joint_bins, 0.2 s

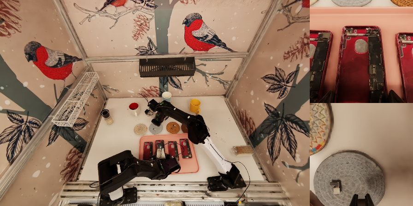R joints 39 148 138 -67 -1 -12, 425 40 41, 15 15 -98, 77 -64 2, 10. L joints -74 98 38 -10 -42 -63, 191 46 18, 71 -4 -70, -6 -100 0, 66. Camera -104 80 863, 67 -4 -74, -11 -99 -4

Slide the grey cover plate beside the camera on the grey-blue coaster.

128 129 130 127 128 128 28 128 128 127 129 128 128 70
